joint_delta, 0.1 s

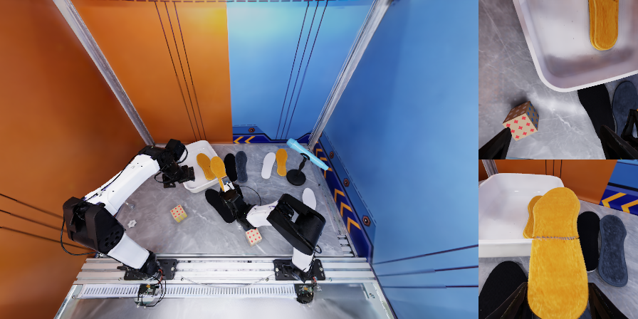R joints 51 106 42 38 27 7, 343 3 93, 86 34 -37, 40 -91 10, 57. L joints -17 97 88 -71 0 -34, 327 205 170, 17 -5 -98, 29 -95 10, 91. Camera -61 -64 788, 65 0 -76, 0 -100 -1

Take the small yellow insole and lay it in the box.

R556499526493493480489 L486521540490482389501
